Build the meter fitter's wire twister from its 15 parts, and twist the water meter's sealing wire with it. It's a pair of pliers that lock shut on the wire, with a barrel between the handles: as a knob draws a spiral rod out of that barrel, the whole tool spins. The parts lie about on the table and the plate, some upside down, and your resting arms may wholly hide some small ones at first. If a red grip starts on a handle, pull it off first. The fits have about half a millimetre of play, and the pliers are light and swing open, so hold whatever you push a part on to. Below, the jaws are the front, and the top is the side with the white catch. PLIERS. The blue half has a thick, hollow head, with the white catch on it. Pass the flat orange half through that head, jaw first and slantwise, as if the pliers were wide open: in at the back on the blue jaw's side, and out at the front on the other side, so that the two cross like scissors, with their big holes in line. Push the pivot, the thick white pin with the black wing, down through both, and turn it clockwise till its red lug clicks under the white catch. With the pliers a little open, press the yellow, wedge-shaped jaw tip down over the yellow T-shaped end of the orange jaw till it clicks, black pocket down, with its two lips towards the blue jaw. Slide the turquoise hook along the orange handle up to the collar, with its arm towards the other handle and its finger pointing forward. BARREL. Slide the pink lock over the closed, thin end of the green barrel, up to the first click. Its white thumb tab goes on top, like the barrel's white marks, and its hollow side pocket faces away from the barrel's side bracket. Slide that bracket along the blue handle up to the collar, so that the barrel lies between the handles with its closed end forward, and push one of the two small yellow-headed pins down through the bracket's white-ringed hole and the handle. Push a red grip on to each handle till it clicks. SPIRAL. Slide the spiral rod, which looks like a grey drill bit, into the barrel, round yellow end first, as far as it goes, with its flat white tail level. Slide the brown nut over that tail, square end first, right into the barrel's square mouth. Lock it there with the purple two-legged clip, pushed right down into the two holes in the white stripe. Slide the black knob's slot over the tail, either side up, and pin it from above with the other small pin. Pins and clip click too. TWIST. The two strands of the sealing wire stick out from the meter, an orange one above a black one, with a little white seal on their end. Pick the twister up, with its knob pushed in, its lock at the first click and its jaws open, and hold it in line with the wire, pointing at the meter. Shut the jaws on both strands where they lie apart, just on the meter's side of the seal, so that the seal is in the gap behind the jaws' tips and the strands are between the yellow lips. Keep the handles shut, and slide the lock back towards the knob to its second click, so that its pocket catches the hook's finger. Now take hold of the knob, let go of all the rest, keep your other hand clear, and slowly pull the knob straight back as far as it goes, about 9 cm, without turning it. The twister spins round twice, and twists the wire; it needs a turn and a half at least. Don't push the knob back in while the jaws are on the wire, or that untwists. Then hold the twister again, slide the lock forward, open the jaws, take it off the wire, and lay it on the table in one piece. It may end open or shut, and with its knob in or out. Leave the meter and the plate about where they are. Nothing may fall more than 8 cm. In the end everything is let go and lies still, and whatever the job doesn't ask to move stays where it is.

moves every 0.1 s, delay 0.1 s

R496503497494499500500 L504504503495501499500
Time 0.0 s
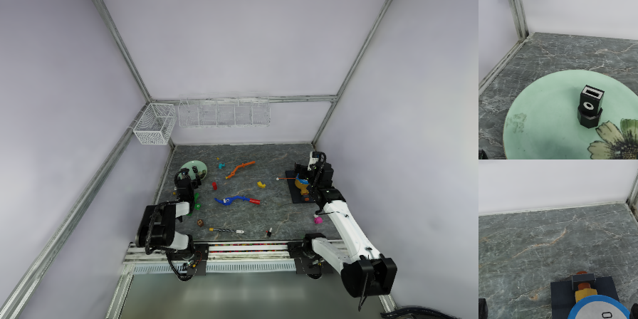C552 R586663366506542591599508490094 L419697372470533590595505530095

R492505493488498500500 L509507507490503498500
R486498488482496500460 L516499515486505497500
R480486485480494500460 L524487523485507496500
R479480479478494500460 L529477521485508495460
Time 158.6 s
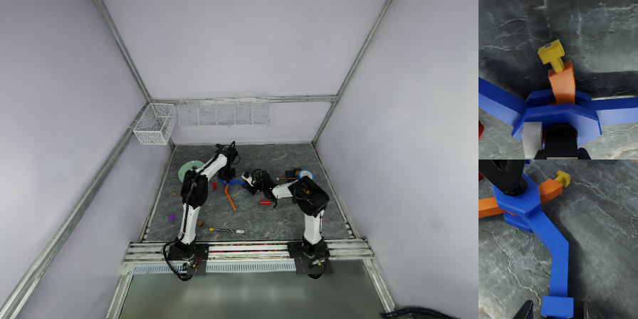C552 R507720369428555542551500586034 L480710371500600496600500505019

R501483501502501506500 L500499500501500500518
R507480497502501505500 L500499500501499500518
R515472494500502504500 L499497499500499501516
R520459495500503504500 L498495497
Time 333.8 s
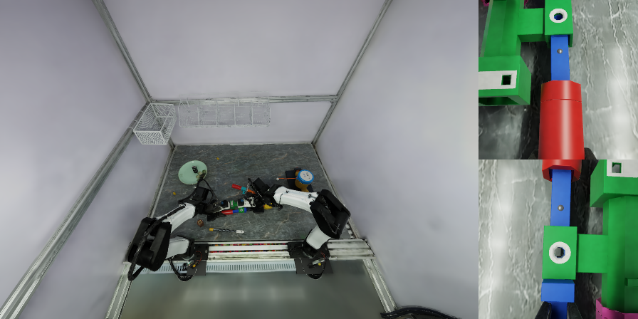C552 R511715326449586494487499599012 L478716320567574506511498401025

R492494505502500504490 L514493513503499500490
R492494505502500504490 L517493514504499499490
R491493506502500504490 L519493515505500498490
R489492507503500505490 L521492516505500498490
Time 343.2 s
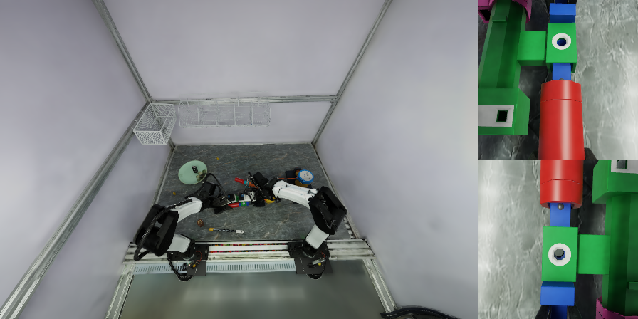C552 R514713337457590501489494599012 L486715332569571512514503401025

R487501502496496503490 L500495503497502496490
R487501501496496503490 L501495503497501496490
R487501501496497503490 L501495502497501496490
R487501501495497503490 L501495503497501496490
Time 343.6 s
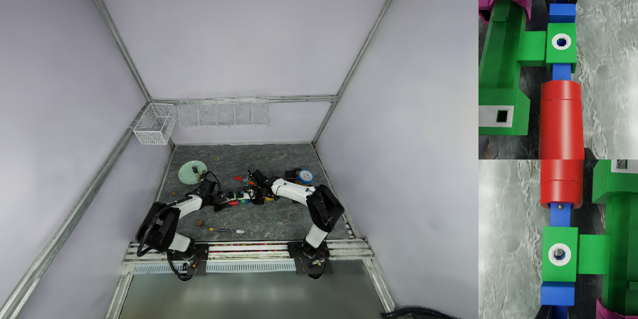C552 R514713339457590501489493599012 L485715334569571512514504401025

R487501500495497503490 L501495502497501496490
R488501498495497503490 L502496500497501496490
R489502495495497503490 L502496497496501496490
R489502494495497503490 L502497495496501496490
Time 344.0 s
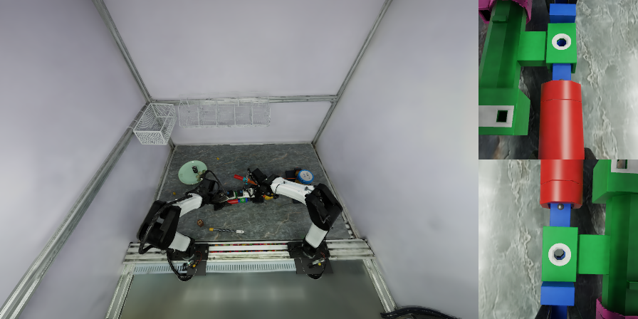C552 R513713341457590502489493599012 L485715336569571513514505401025

R489503494495497503490 L502497495496501496490
R489503494495497503490 L502497495496501496490
R489503494495497503490 L502497495496501496490
R489503494495497503490 L502497495496501496490
R489503494495497503490 L502497495496501496490
R490502493495497503490 L503496495496501496490
R490502493495497503490 L504496495496501496490
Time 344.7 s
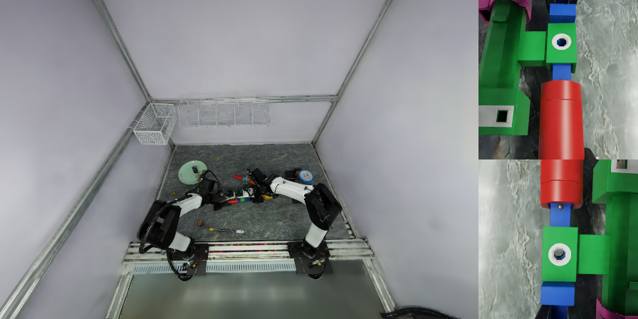C552 R513713341457590502489493599012 L484715336569571513514504401025

R490502493495497503490 L504496495496501496490
R490502493495497503490 L504496494496501496490
R490502493495497503490 L504496495496501496490
R491502493495497503490 L504496494496501496514
R491502493495497503490 L504496494496501496512
R491502493495497503490 L504496495496501497511
R504510492495499496490 L495506496497499503500
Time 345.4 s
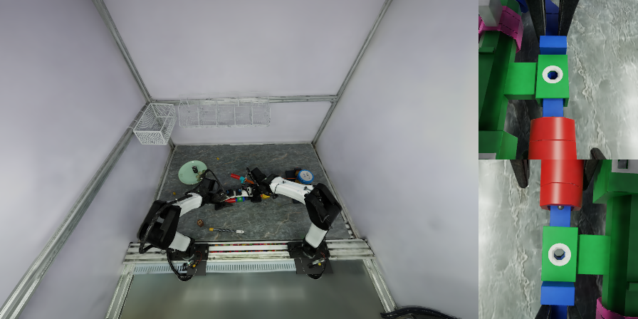C552 R508710342450587501488492599012 L487712336575566511513502401036

R507513491495499495490 L494508495498500505500
R508511492496499494490 L495507497499500505500
R508510493497499494490 L497504500502501500500
R508510493497499494490 L499500502505502496500
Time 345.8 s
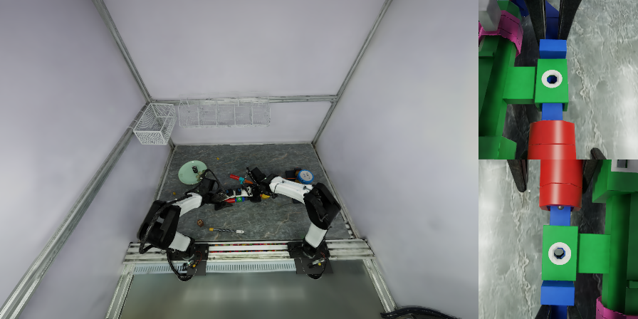C552 R508711341450586499488494599012 L487712335574566510513500401036

R508510493497499494490 L500498504508502489500
R509510493497499494490 L501496504510503484500
R509510492497499494490 L500497504511503482500
R510509493498499494490 L499495505512503482500
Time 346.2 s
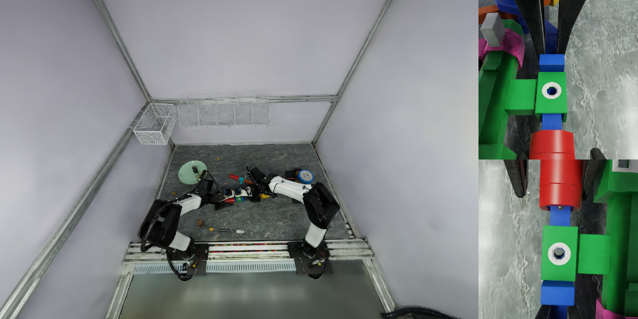C552 R508711341450587498487495599012 L488711335583555510511502401036

R509508494498500495490 L498494506512502482500
R509507494498500495490 L497494507512501483500
R509507495498500495490 L495498507510499487500
R509507495498500496490 L494501507508497492500
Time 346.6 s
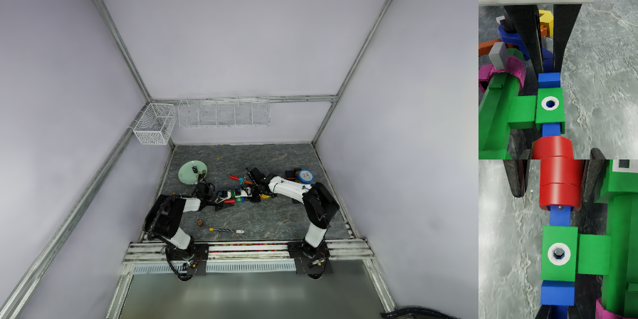C552 R508712340451587498487495599012 L489710335593536509507505400036

R508506496499500496490 L493502508507496497500
R506505497499501497490 L491506508505494501500
R504504498 L490509509504493504464
R503503497 L489512508502492506464
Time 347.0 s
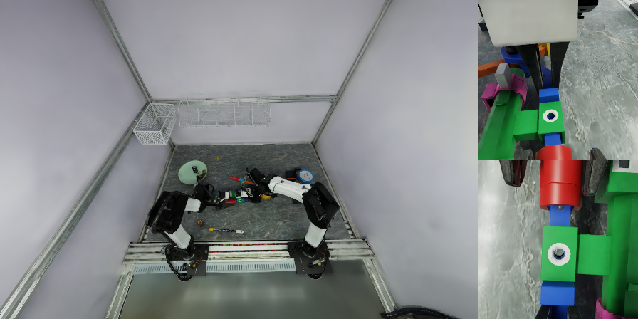C552 R509712340453588497487496599012 L489708335596528507505509401024

R502502498 L489513507501492506477
R503502498 L490514507501493507478
R502502498 L490514506501493507478
R503503498 L490514506501493507490
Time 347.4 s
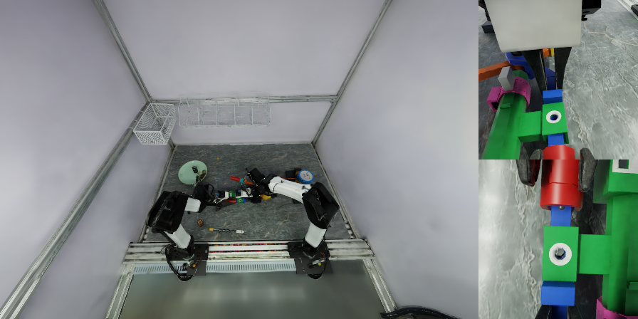C552 R509713340453588498487496599012 L489708335596528508505509401023

R503502498 L490513506501493506490
R503501498 L491513506501493506490
R504500499 L492512507501493506490
R504500499 L493511507500494506490
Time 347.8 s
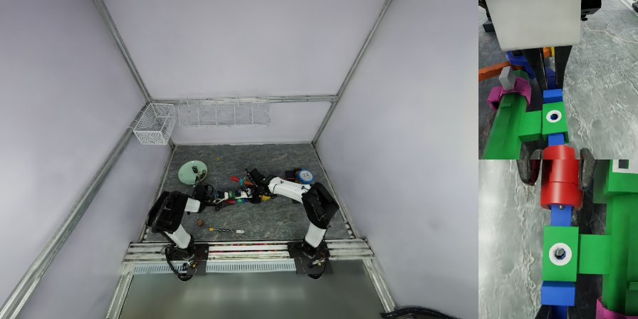C552 R509713340453588498487495599012 L488708335595528509506510401023

R503499500 L494510507500494505490
R503499500 L495509506499495505490
R502498499 L496508506499495505490
R500497499 L497506506499496504490
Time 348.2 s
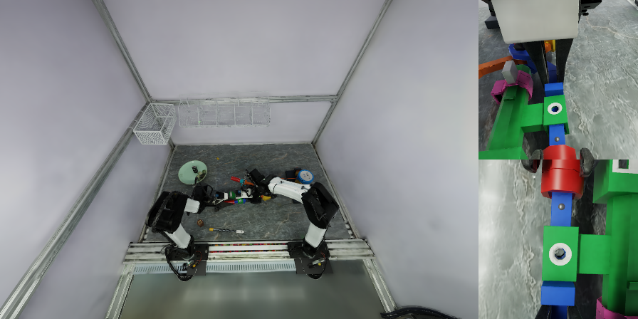C552 R510714340454589498487495599012 L488709335595529510507510401023

R499497498 L497506506499496504490
R499497498 L497506506499496504490
R499497498 L497506506499496504490
R499497499 L497506506499496504490
R499497498 L497506506499496504490
R499497498 L497506506499496504490
R498497498 L497506506499496504490
R499498499 L497506506499496504490
R499497499 L497506506499496504490
R499498499 L497506506499496504514
R498498498 L497506506499496504508
R498498499 L497506507499496504506
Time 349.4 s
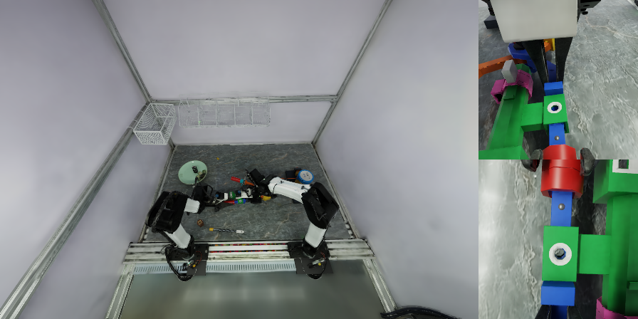C552 R511714339455589496487497599012 L486711335594533512510510401033

R495497502 L501500504
R494496502502499502490 L503496504
R494496502502499502490 L503496504
R494496502502499502490 L502496504
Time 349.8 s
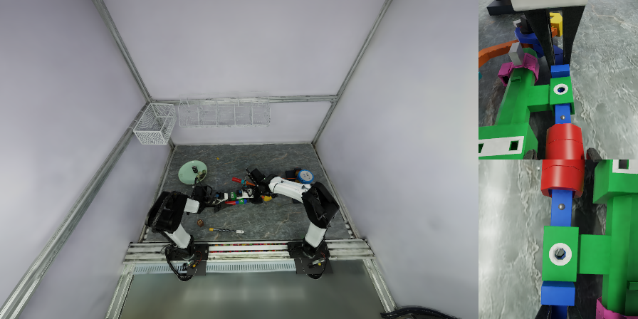C552 R511714339455589496487498599012 L486712335593534513510508401031

R494497502 L499499502500499501500
R495497501 L496502501498499502500
R495497501 L491505500496498505500
R495497502 L488506499496498505500
R497497502 L489504500498498505500
R499498502 L489503500498499504500
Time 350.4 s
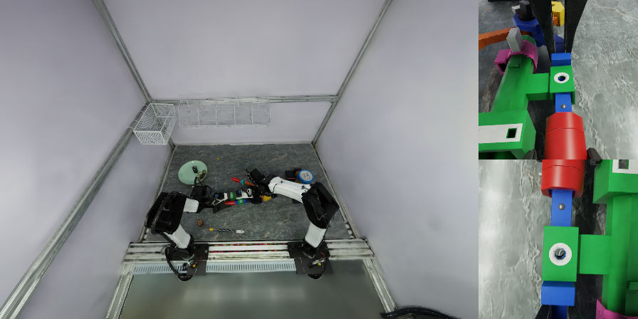C552 R510713339454589496486497599012 L483714335591539513513504401031

L490502501498499504500
R501500502 L490500501498499503500
R502501501 L492499500
R503502500 L493498501500499501500
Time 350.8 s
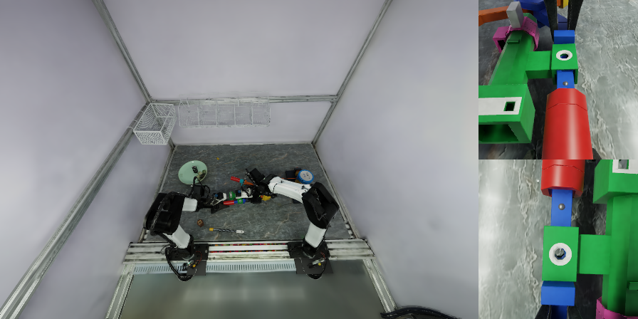C552 R509713339453588497486496599012 L480716335588545514515502401031

R503502500 L493496502500499501500
R503502500 L496494503
R503502500 L498491503
R503502500 L500490503502501497500
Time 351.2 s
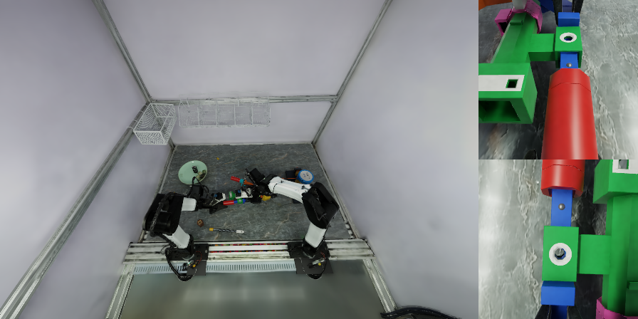C552 R509713339453588497486497599012 L479718335587548515517501401031

R503502500 L501490503502501496500
R503502500 L501490503502501496500
R503502500 L501490503502502496500
R503502501 L502490502502502496500
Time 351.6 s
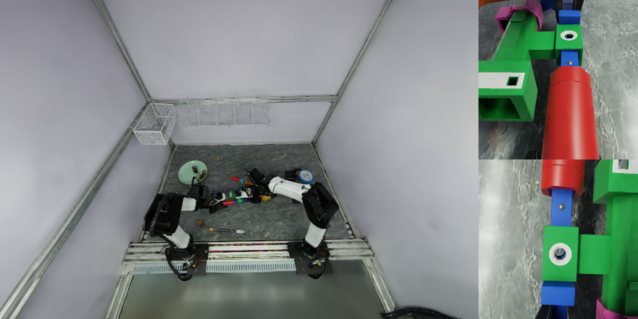C552 R509713340453588497486496599012 L478718335586548515517500401031

R503502500 L502491502502502496500
R503503499 L503492501502501497500
R503503499 L503493501502501497500
R503504499 L503494501502501497500
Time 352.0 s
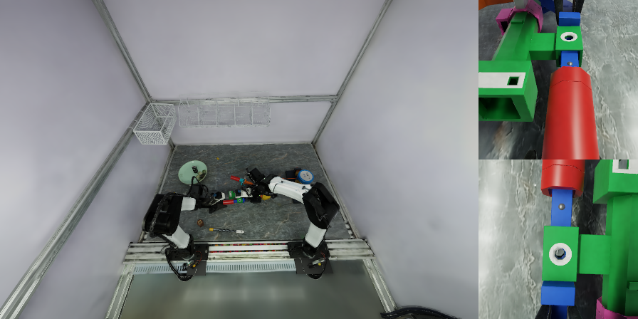C552 R509712340452588498487495599012 L478717336587547515517501401031

R503505499 L503495500501501498500
R503505499 L503496500
R503505499 L502496500
R503505499 L502497500
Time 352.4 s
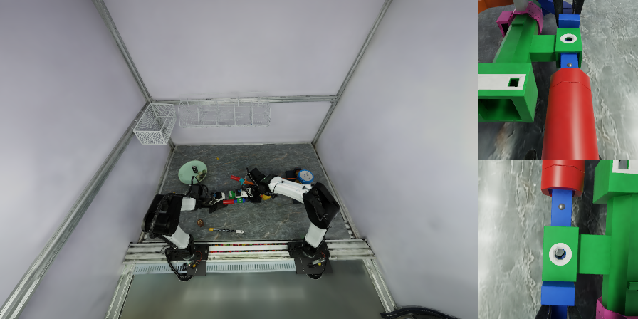C552 R509712340452588498487495599012 L478716336587546515517502401031

R503505499 L502497500
R502504499 L502497500
R502504499 L502497500
R502504499 L502498500
R502504499 L501498500
R502504499
